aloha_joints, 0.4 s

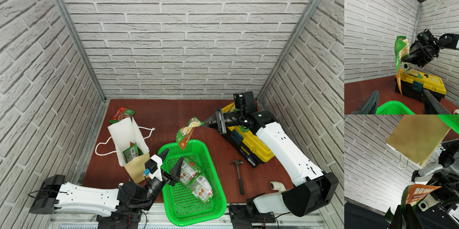R joints 19 81 82 -43 -68 102, 265 -54 349, -2 97 -24, -79 -17 -59, 4. L joints -89 48 20 53 -52 11, 137 56 326, 80 -55 25, -59 -79 17, 60. Camera -121 59 883, 63 1 -78, 1 -100 0
[-1.549, 0.842, 0.355, 0.926, -0.908, 0.189, 0.68, 0.327, 1.418, 1.430, -0.746, -1.179, 1.781, 0.05]

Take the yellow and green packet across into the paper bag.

[-1.549, 0.842, 0.355, 0.926, -0.908, 0.189, 0.68, 0.326, 1.416, 1.425, -0.746, -1.191, 1.771, 0.01]
